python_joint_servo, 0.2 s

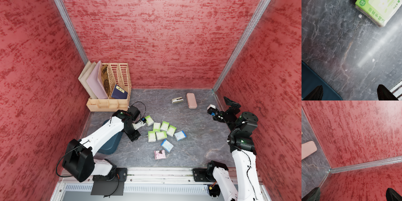R joints -16 42 43 -8 -20 -74, 300 -332 340, 99 6 -11, 13 -29 95, 82. L joints -29 79 60 -64 3 20, 211 174 120, 7 -10 -99, -77 -63 1, 68. Camera -120 59 879, 63 0 -77, 1 -100 0
right.servo_j([-0.275, 0.729, 0.754, -0.136, -0.348, -1.296])
right.gripper.move(0.082)
left.servo_j([-0.511, 1.372, 1.043, -1.116, 0.053, 0.356])
left.gripper.move(0.068)

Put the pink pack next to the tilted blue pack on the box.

left.servo_j([-0.663, 1.399, 1.032, -1.077, 0.046, 0.307])
left.gripper.move(0.069)
